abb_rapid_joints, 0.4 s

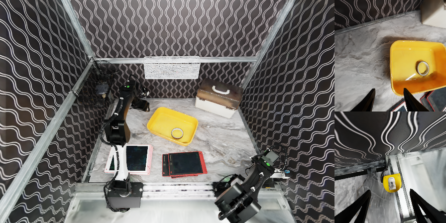R joints -53 42 24 -44 26 41, 47 -492 81, -12 -59 -80, -98 19 1, 82. L joints -4 126 128 -77 18 18, 473 220 180, 21 -32 -92, -44 -88 20, 60. Camera -133 59 897, 63 0 -77, 0 -100 -1
T_ROB_R: MoveAbsJ [-53.2,42.2,23.5,-44.1,26.1,41.4], vmax, fine, tool0;
T_ROB_R: g_MoveTo 81.8;
T_ROB_L: MoveAbsJ [-4.4,126.4,128.3,-77.1,18.1,18.3], vmax, fine, tool0;
T_ROB_L: g_MoveTo 59.8;

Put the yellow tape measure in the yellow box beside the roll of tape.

T_ROB_R: MoveAbsJ [-57.9,44.9,15.9,-28.2,22.9,34.9], vmax, fine, tool0;
T_ROB_R: g_MoveTo 92.0;
T_ROB_L: g_MoveTo 59.9;
